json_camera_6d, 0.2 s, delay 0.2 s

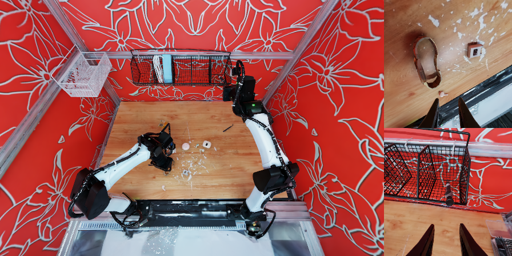R 186 -206 708, -13 -58 81, 99 -12 8, 35. L -134 220 750, 23 65 72, 88 19 -44, 29. Camera 850, 1 -51 -86
{"right": {"position": [0.186, -0.206, 0.708], "rotation": [-0.051, -0.809, -0.585, 0.990, -0.117, 0.076], "gripper": 0.035}, "left": {"position": [-0.134, 0.220, 0.750], "rotation": [0.427, -0.733, 0.529, 0.876, 0.189, -0.444], "gripper": 0.029}}

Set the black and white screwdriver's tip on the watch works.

{"right": {"position": [0.186, -0.206, 0.709], "rotation": [-0.051, -0.810, -0.584, 0.990, -0.117, 0.075], "gripper": 0.035}, "left": {"position": [-0.120, 0.210, 0.761], "rotation": [0.368, -0.770, 0.520, 0.924, 0.367, -0.110], "gripper": 0.024}}
